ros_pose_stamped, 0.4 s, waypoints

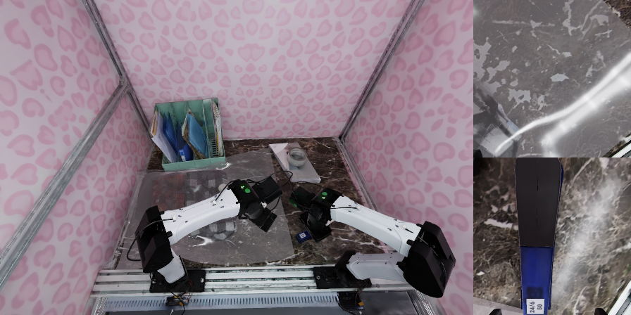R 146 -213 88, 1 -15 -99, -92 -40 5, 59. L 186 7 163, 22 -19 -96, -65 -76 0, 93. Camera -123 79 873, 64 0 -77, -2 -100 -1
right_pose: {position: {x: 0.1460, y: -0.2135, z: 0.0882}, orientation: {x: 0.835, y: -0.545, z: 0.046, w: 0.062}}
right_gripper: {position: 0.0586}
left_pose: {position: {x: 0.1858, y: 0.0071, z: 0.1627}, orientation: {x: 0.928, y: -0.342, z: 0.137, w: 0.051}}
left_gripper: {position: 0.0935}

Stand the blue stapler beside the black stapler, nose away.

right_pose: {position: {x: 0.1486, y: -0.1995, z: 0.0274}, orientation: {x: 0.820, y: -0.568, z: 0.051, w: 0.042}}
right_gripper: {position: 0.0599}
left_gripper: {position: 0.0937}
